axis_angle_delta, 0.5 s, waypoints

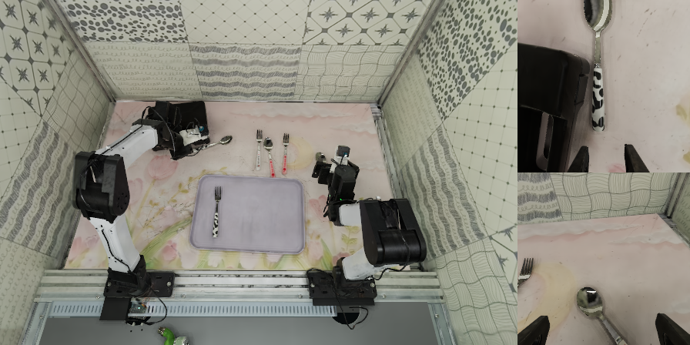R 389 -308 98, 93 -11 -36, -12 -99 -1, 87. L 456 201 75, 36 -26 -89, -89 -39 -25, 28. Camera -113 -36 929, 48 -2 -88, 0 -100 2

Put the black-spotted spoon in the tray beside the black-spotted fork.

right position: 0.0 0.0 0.0
left position: 0.1 -0.6 -0.3; rotation: -0.83 0.03 -0.56 2.9; gripper: 2.8
